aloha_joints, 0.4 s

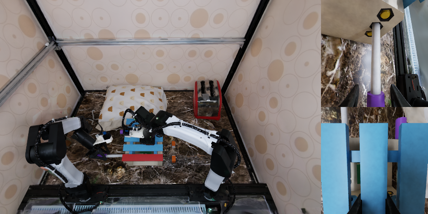R joints 56 96 84 -55 -2 -36, 219 25 179, 20 35 -92, 98 -1 21, 32. L joints 10 99 53 -78 37 101, 172 232 84, -34 -67 -67, -89 0 46, 46. Camera -151 -56 866, 64 -1 -76, -1 -100 0
[0.174, 1.725, 0.918, -1.356, 0.638, 1.756, 0.48, 0.977, 1.680, 1.466, -0.957, -0.026, -0.623, 0.34]

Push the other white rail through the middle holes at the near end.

[0.309, 1.836, 0.952, -1.454, 0.627, 1.934, 0.48, 0.977, 1.680, 1.466, -0.957, -0.026, -0.623, 0.23]
